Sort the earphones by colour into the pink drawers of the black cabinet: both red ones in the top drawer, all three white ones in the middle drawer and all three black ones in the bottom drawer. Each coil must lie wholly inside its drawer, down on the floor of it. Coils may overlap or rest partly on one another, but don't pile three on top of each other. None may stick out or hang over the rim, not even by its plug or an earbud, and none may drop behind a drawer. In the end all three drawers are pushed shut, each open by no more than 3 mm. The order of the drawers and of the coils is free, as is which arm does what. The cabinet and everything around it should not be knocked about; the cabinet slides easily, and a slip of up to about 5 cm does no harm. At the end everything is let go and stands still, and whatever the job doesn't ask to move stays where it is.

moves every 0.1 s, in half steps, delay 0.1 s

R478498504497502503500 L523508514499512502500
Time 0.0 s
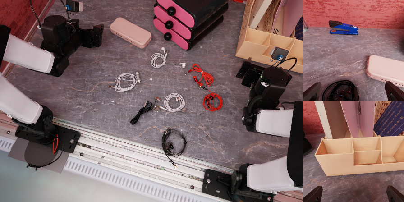C566 R592652351539528587591497460090 L445653394529533590595496470090

R459498509493504506500 L548518530499524502500
R444492514491508507492 L569520547499536504480
R445478517494512508492 L580510555501544504480
R451474518494518508500 L584498556505548503488
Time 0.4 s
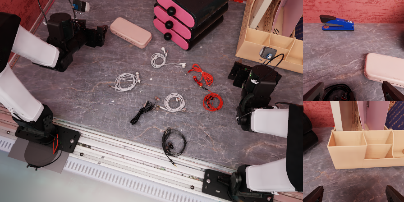C566 R582654353537535586592496462083 L451659400538537585592496461071

R456480512493520510500 L585500553503548503500
R455486510490520509500 L586510547500550506500
R457488508490522509500 L587518542496550507500
R455486508492522508500 L585520539496550507500
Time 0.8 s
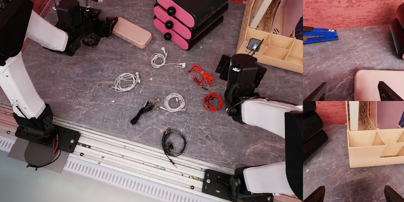C566 R572652356538541583591497459083 L462658411554536576582498443071

R455490508492522508500 L589522536494552508500
R454498507488520510500 L590524531492552508500
R454502507486520508500 L591526529492552508500
R454502505488520508500 L590526525491552507500
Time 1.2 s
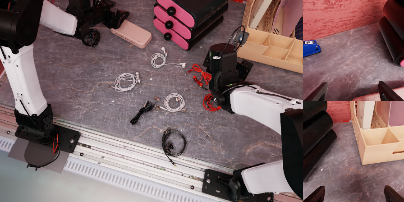C566 R562651358540547579589500455083 L474660420568538563568500427071

R452502505488520508500 L589530521490552507500
R453504503488520508500 L588532519490552507500
R454502505487520506500 L588532517490552507500
R453500503487520506500 L587534513490552507500
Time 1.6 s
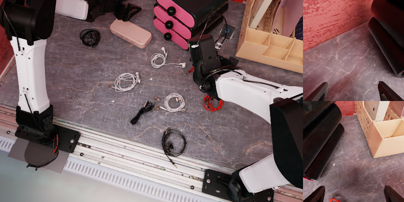C566 R551651361541553574587501451083 L487661429578541547551502414071

R451500503487518506500 L586536511488552508500
R452502501487518506500 L582538496487540506500
R452504501487518504500 L578542481487528506500
R452506501487518504500 L562540460487518504500
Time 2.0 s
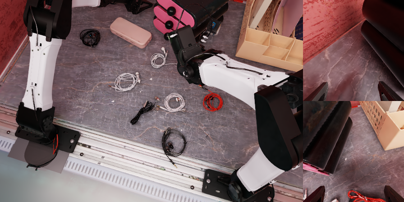C566 R541652363542560568584502447083 L499664434584543532535502406071

R452504501486518502500 L551530461490512501500
R452504499486518502500 L533518468494508500500
R452504499488518501500 L522512475496504499500
R454506498486516502500 L514512475
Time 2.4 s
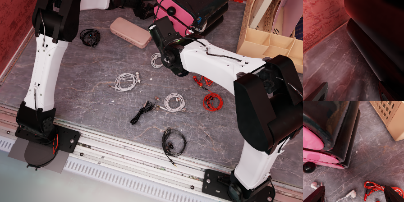C566 R530652366542566562581502442083 L505668429585545527530499405071

R453510496486516502500 L514504475
R453510496484514502500 L517496472
R449512496484514502500 L522484469
R449516496482512503500 L528472465
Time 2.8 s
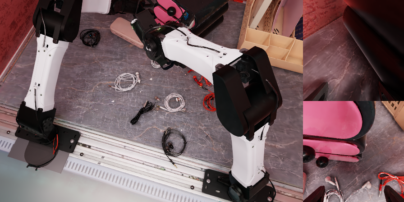C566 R521653369543570557578502438083 L505673427584547527532497405071

R448518494482512503500 L533462462503506495500
R450522493482512503500 L536462459503506495500
R454522490482512503500 L537462461503508495500
R471516485485510500500 L533462468503508495500
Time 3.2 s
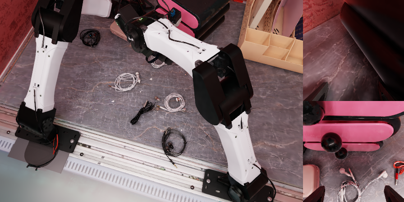C566 R510656372542575551576503435083 L506673423583548528533497406070

R481520483485510498500 L529464471503508495500
R485520483487508497500 L528462474503508495500
R485522490489508497500 L527462472503508495500
R492526486491506496500 L528462474503508495500
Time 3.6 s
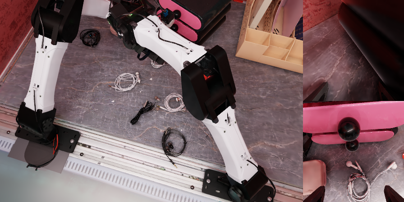C566 R506659372541578547573502432083 L507673422583548529534498406070

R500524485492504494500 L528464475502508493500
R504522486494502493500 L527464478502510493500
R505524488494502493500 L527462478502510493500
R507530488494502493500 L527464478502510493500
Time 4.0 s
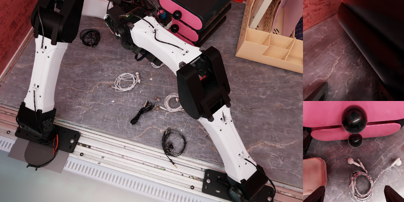C566 R505660372541579545573502431083 L507673422583548529534497406070

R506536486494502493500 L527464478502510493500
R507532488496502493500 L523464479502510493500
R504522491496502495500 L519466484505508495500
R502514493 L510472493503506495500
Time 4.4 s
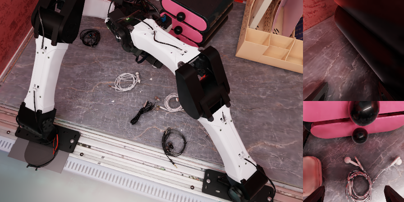C566 R506663371542579544572500431083 L510671419584548526531497405070

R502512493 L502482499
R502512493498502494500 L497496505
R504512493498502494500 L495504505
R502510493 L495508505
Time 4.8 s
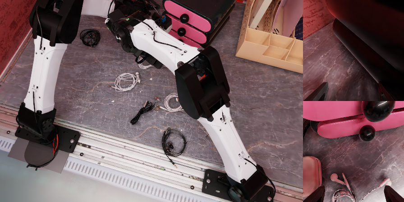C566 R505664370542579544572499431083 L511667419585546525529498404070

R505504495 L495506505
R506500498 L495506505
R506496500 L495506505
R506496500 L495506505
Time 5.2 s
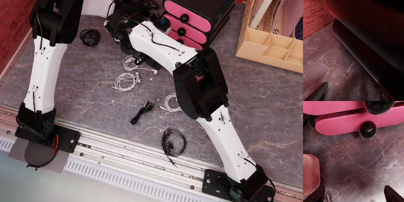C566 R505665370543579543572499431083 L511667419586545525529498404070

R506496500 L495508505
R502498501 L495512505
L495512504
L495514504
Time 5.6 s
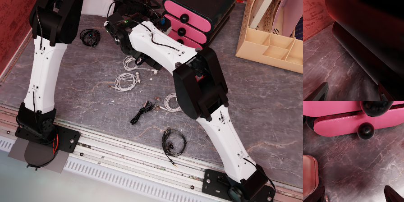C566 R506665370544579543572498430083 L511666419586544525528498404070

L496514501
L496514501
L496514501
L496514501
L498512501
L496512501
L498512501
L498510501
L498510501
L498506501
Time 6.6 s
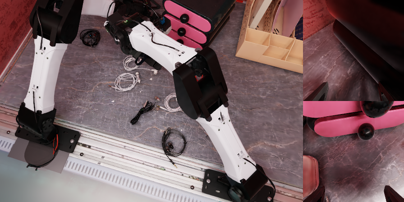C566 R506665370544579543572498430082 L511667419585546525529498404070

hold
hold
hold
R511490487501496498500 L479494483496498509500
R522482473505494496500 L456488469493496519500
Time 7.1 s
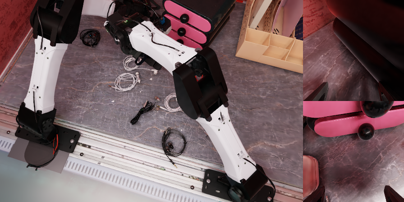C566 R506665370544578543572498430082 L511668419585546525530497404070

R533472462507492494470 L439480453491494527500
R528442465514488498470 L432452450494494531500
R518424476521486502484 L432444448495494533500
R521426478523486502500 L433442446495494533500
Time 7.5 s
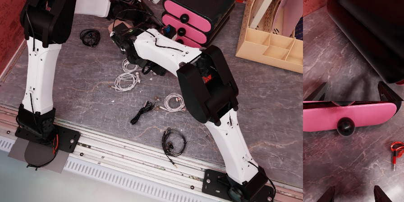C566 R513665362548577543574492433053 L503668411577560523533495406070

R525440477520488498500 L433448440493494533500
R528450475520488497500 L436454433489494534500
R530452475518488497500 L440458427489496534500
R532450472518486497500 L445458420487496535500
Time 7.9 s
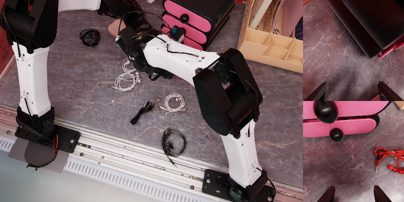C566 R518660356548573550577494436053 L494663403565572522537495407070

R533448476518486497500 L447460415487496535500
R535450476520486497500 L454462409487496535500
R537454477520486497500 L459466405487496535500
R540456479518488497500 L459470404487494537500
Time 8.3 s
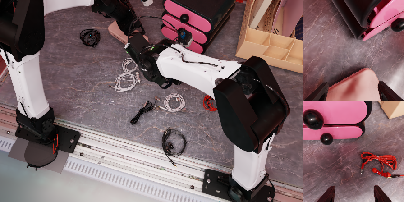C566 R525656351547568556580494440053 L488658392552583518539496408070

R541458484518488497500 L461474403487494537500
R544458488518488497500 L461476403487492535500
R548464499517488495500 L463482402487490535500
R549466511517488495500 L464486402485488535500
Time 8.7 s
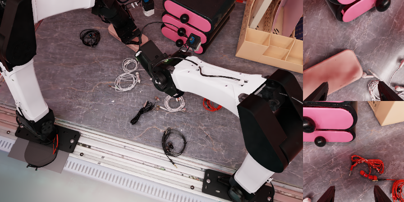C566 R532653347545565562583494445053 L485656379537592513540497409070

R532470518516490498500 L470488429489490526500
R521472523516490498500 L472490435490490524500
R514474527515490500500 L473490441493490521500
R516476527515492500500 L475488440495490520500
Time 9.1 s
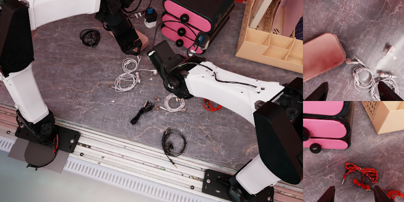C566 R536652349544561566585494448053 L483658370524597509543497410070

R514476521513494501500 L482484451496494516500
R503476520513494501500 L483490469498494509500
R500476521513494501500 L483498484499494504500
R500478521511494501500 L487502489
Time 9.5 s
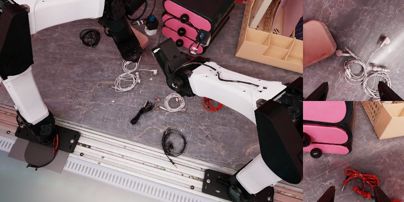C566 R537651352544559568586494450053 L483659365517598507544498410070

R502482520511496501500 L490504493
R502484520511496501500 L495502495
R500486521509496502500 L495504495
R500488521509496502500 L495506497
